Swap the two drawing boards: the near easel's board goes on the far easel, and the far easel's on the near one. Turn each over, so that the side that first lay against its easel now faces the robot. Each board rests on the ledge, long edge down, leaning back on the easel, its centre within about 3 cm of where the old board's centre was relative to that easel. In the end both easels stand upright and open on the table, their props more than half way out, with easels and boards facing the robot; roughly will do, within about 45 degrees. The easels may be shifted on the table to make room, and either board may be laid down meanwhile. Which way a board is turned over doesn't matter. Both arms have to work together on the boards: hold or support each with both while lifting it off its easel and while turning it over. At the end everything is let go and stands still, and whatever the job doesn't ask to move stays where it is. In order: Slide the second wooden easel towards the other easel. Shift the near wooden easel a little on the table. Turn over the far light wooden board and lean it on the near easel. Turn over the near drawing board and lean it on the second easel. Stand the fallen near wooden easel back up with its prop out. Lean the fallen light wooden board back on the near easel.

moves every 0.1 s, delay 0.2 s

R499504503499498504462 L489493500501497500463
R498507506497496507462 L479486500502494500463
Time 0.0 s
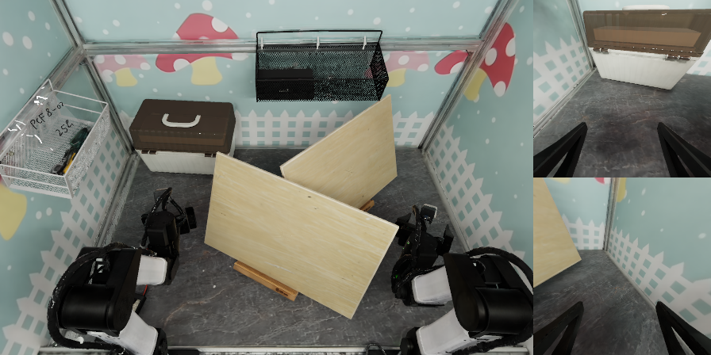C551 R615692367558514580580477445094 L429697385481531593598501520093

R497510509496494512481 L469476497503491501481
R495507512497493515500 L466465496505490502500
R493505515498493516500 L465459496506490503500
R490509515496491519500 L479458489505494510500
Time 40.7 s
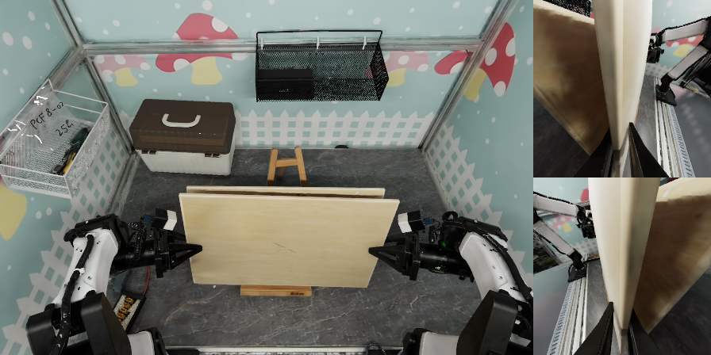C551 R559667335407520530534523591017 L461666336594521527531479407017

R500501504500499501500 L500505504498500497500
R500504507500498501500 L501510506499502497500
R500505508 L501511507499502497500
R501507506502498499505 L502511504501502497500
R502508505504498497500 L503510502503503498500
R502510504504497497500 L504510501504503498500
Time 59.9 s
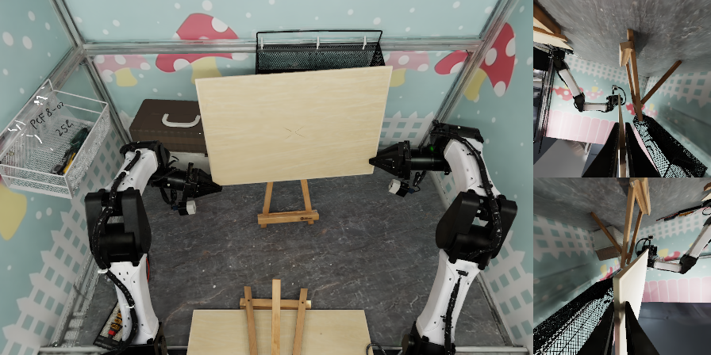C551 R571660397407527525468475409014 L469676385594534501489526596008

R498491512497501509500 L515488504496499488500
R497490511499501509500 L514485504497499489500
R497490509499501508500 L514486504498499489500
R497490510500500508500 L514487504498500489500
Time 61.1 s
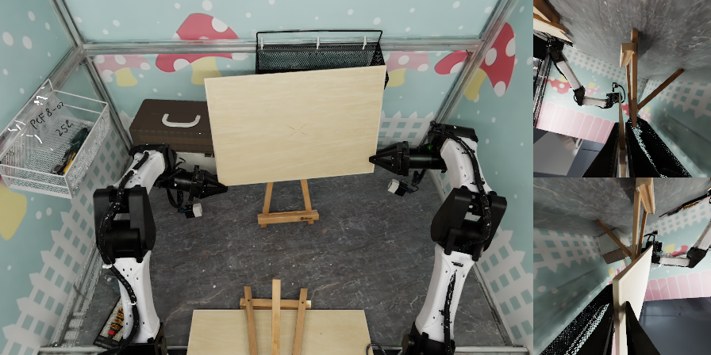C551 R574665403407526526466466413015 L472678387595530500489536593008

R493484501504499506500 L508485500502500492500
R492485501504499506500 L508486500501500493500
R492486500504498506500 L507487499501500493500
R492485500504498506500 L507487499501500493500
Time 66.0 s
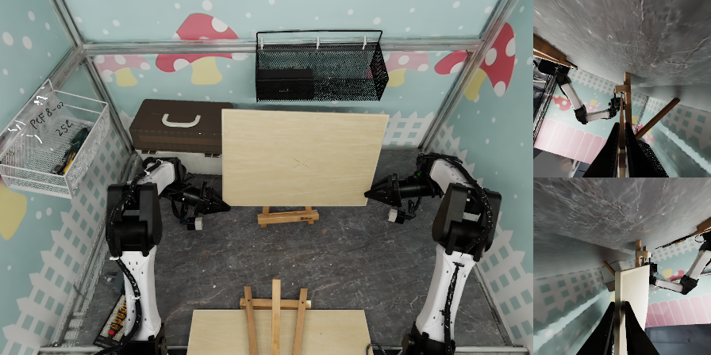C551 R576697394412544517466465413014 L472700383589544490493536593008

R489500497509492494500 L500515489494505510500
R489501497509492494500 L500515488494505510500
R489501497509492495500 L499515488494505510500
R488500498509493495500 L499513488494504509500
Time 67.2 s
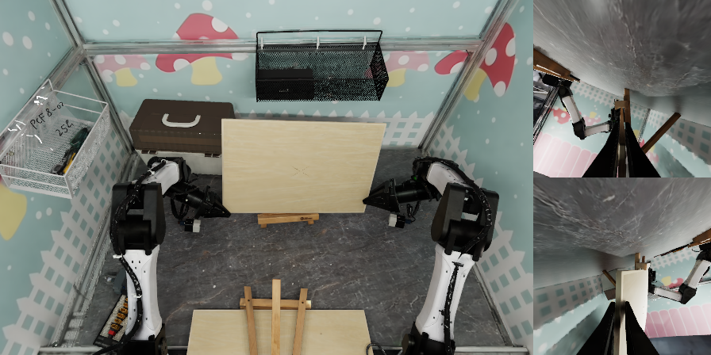C551 R576702392414549513467467412014 L472705382583554484494537593008

R491490501508495499500 L502502492495501502500
R491489501508495499500 L502501492495501501500
R491489501508495499500 L502501493495500501500
R491489501508495499500 L502500495495500501514
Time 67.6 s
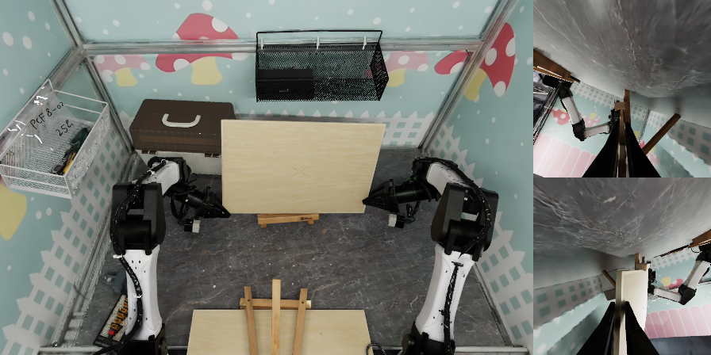C551 R576702392414550513467467411014 L472706382582555484494537593008

R491489501508495499500 L502499498495500501506
R493489501507496499500 L501499498495500501500
R500491502505499499500 L494503498495499501495
R502494502 L493506496494499502500
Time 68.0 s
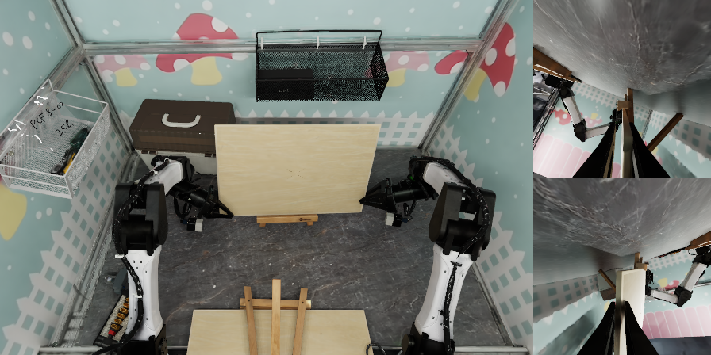C551 R573701392414549512472472408013 L474704382582554483495536593014

R502496502 L493507496495499502500
R502496502501501500519 L493508496496499502516
R502496502501501500519 L493508496496499502516
R503498501500501500512 L493508497496499502510
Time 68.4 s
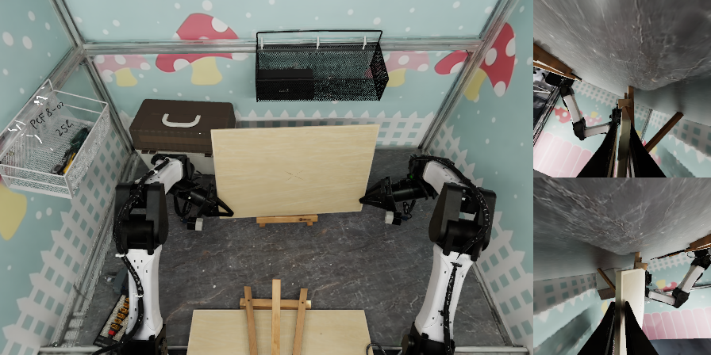C551 R573700392414549512472474408019 L474703382583553482495538592020

R504502500 L493507497497499502500
R503505500 L494506498498499502500
R503506499 L495504499
R503506499 L495504499
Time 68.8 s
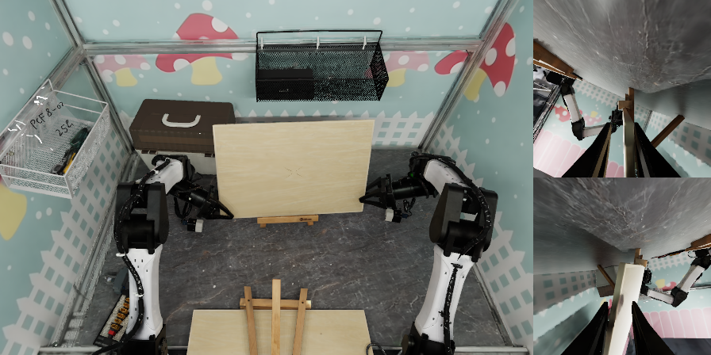C551 R573698392414549513472476407031 L474704381583553481495540591030

R503506499 L495503500
R502506499 L496502500
R501505499 L498501501
R501505499
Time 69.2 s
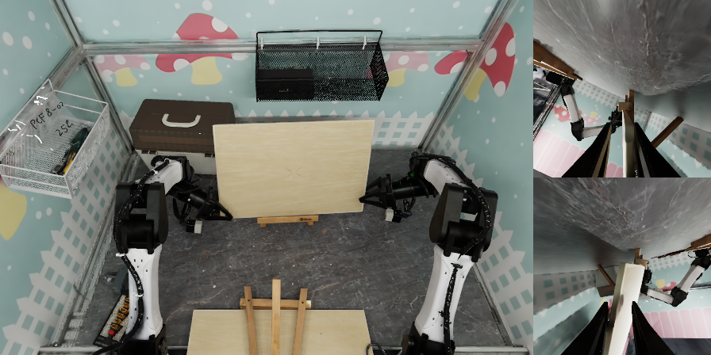C551 R573698392414549513472476407031 L473705381582554481494541591030

R501505499
R501505499
R500506498
R500506499
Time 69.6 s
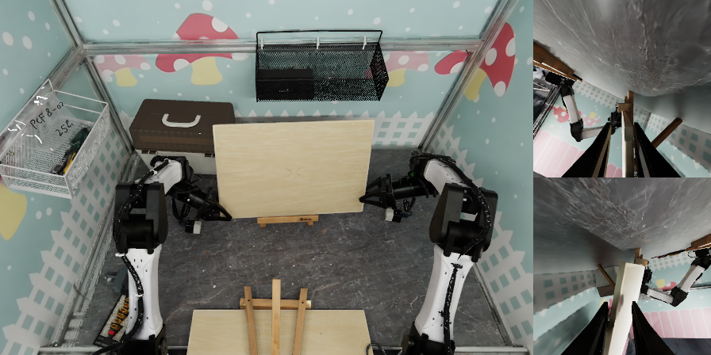C551 R573697392414549513472476407031 L473706381582554481494542591030

R500505499
R501504499
R501502499
hold
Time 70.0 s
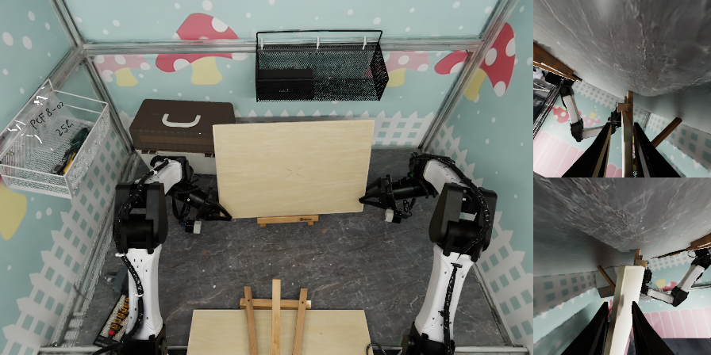C551 R573699392414549513472475407031 L473706381582554481494541591030

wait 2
R510496503 L491493503
R521492507 L481487506
R529488508504499499500 L469481508502500500500
R532486503507497498500 L461481507503500501500
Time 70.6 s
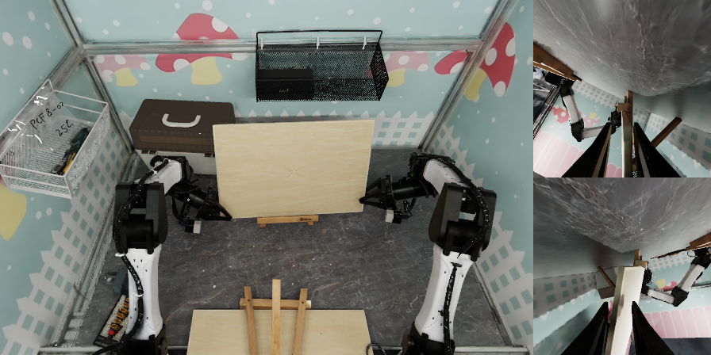C551 R576698395414550513471475408031 L470703383582555483493539592030

R524488497507496497500 L466487500
R512489493512493496500 L475499489507502501500
R504491490517490494500 L483509481513504501500
R500491490522489492500 L487511474520507501500
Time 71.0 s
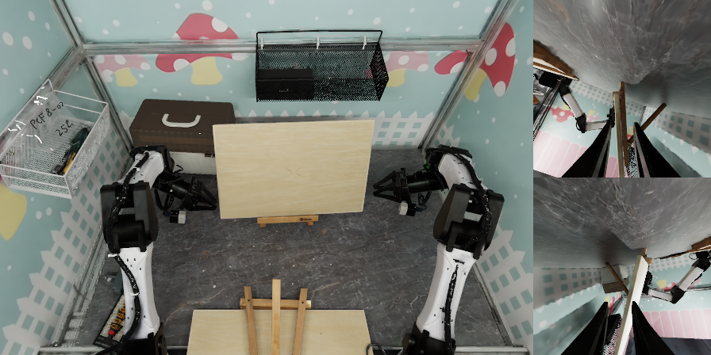C551 R585694396415551516471482406031 L459699386582556488490534593030

R499486490526488491500 L487500480529510501500
R499478493531488489500 L486493484535512501500
R499475496535487489500 L487494482535514500500
R498477496535487489500 L489497477533516500500
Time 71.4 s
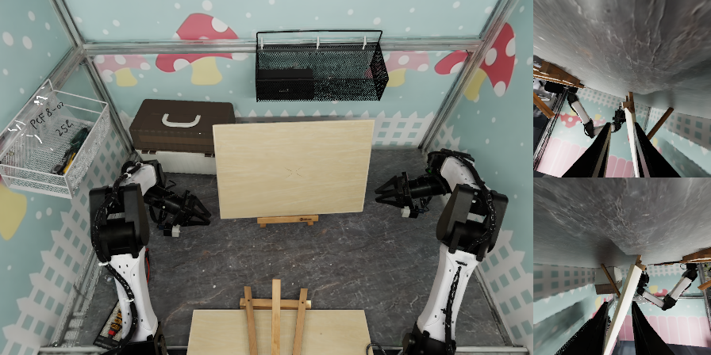C551 R585696392417553515480496402031 L456703375582556490497522598030

R497481496535487489500 L491499474531517500500
R496483496535487489500 L492499472531518500500
R495483497535487488500 L492498471531518500500
R493482498536487488500 L493498470531519500500
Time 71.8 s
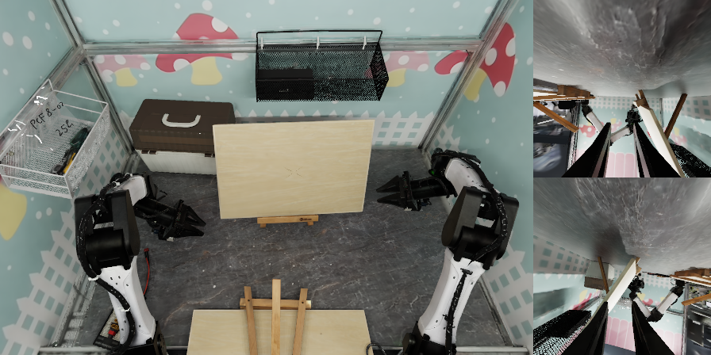C551 R584692388419555520491522403031 L453704365582556493510498599030

R491482498536486488500 L493499469531519500500
R490482499536486488500 L494500467531519499500
R490483500536485488500 L494501466531520499500
R489484500536485488500 L494502466531520500500
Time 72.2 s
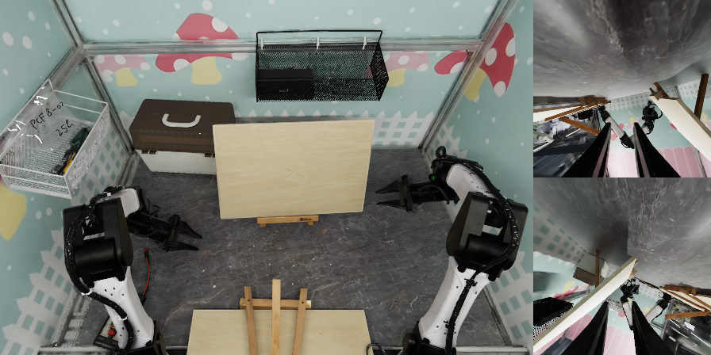C551 R582690385422557526504545411031 L451705354583556494525474593030

R489484500536485488500 L495502465530520500500
R488483499536485488500 L495502464530520500500
R488483499536485488500 L495502464530520500500
R488483499537485488500 L495503463530521499500
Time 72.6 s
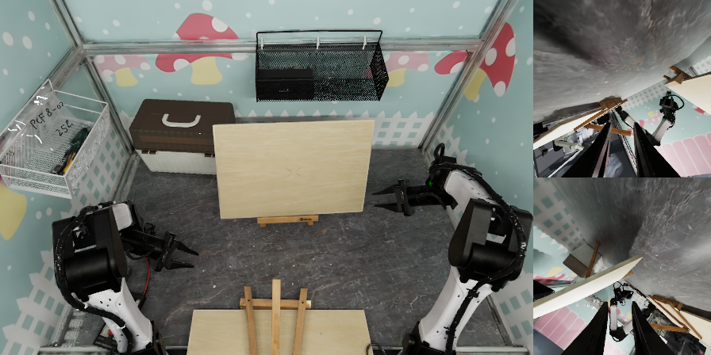C551 R578689383423557529518564425031 L450706342583555494538453580030

R488483500537485488500 L496503462529521499500
R488483500537485489500 L497503461528521499500
R487482500537485489500 L498502459527521499500
R487482500537485489500 L499501459527521499500
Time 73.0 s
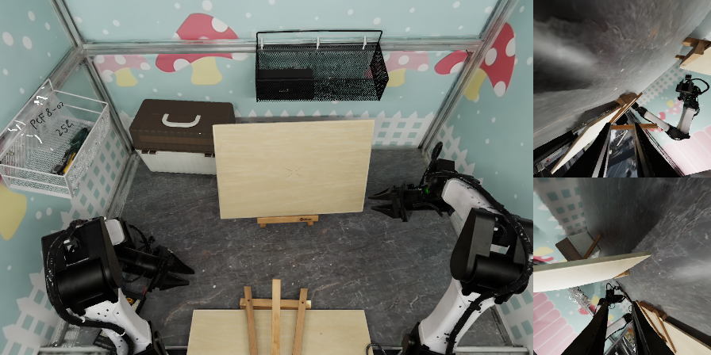C551 R575688380424556534533577446031 L448708330583555494548435559030

R486481499537485489500 L499501459527522499500
R486481500538484489500 L500501459527522499500
R486481499538484489500 L500502459526522498500
R485481499538484489500 L501501465522520498500
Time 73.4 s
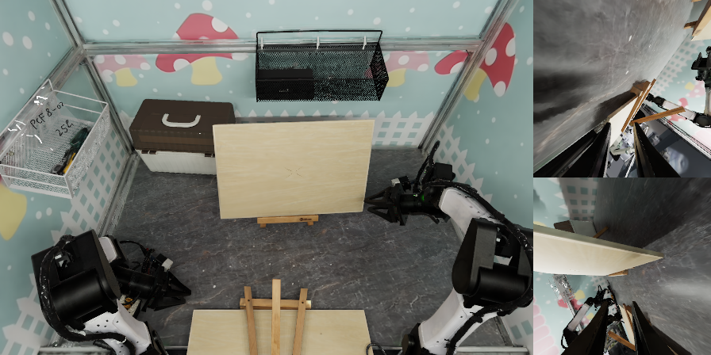C551 R572688378425554537545584470031 L448710318583556494555423533030

R485480498538484490500 L501499472519518498500
R484479498538483490500 L501497482513513499500
R484479498538483490500 L501496489509509499500
R484479497538483490500 L502495493505506499500
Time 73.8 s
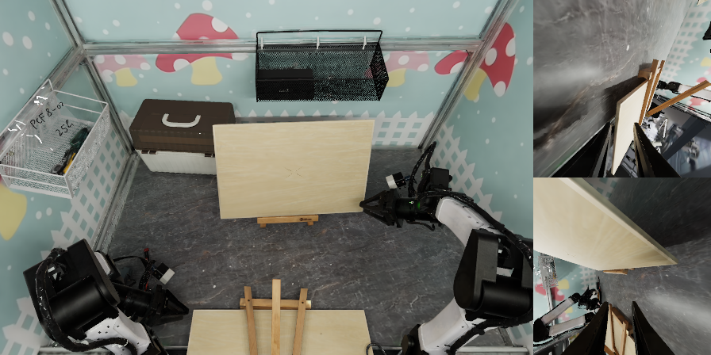C551 R568687375425552540555583497031 L447711310582557492557419511030

R483479495538483491500 L503495495502504498500
R484479495537484492500 L503495495501503498500
R485479496534485492500 L503495495501503498500
R486479498532487493500 L503495496
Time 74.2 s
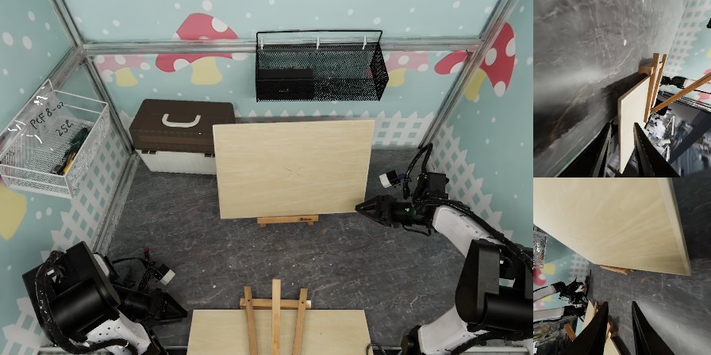C551 R564687373424549542561575523031 L447711309582557492558418506030

R487480498530488494500 L502496497
R488481497528488495500 L501497498
R488481497527488495500
R488481497525489496500
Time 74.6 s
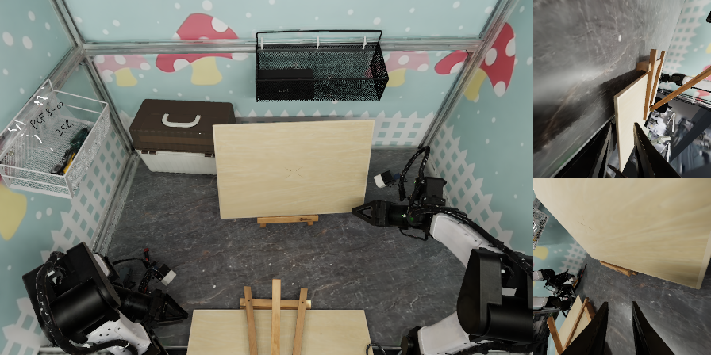C551 R562686371423547543563566542031 L448710308582556490556418504030

R490481498521491497500
R492482499517493498500
R494482500515495499500
R494483500514496500500
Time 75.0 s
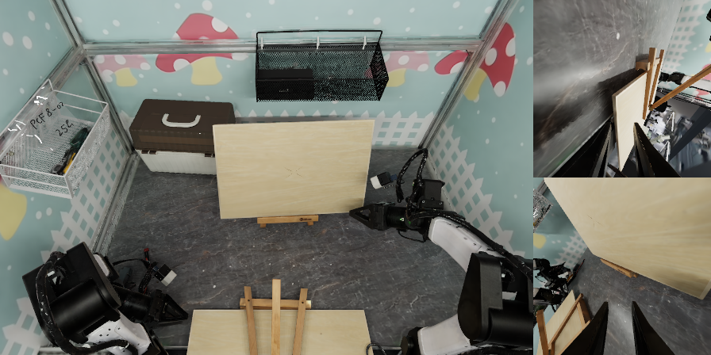C551 R560686371422545543562559551031 L448710307582556490556417504030

R494483500513496500500
R494484500512496500500
R495485501510496500500
R497490501507497500500
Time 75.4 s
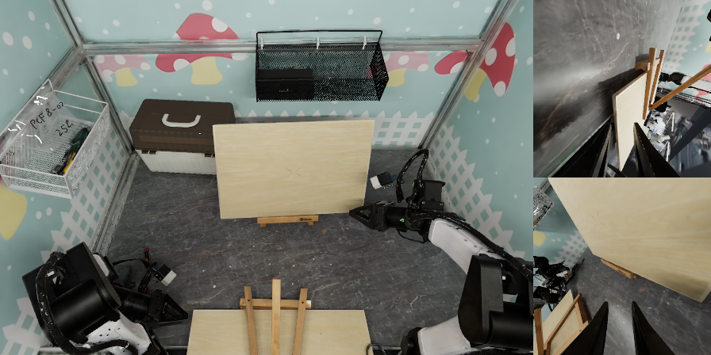C551 R560684370421543544562556556031 L448710308582556490556417504030

R499496500504499500500
hold
hold
hold
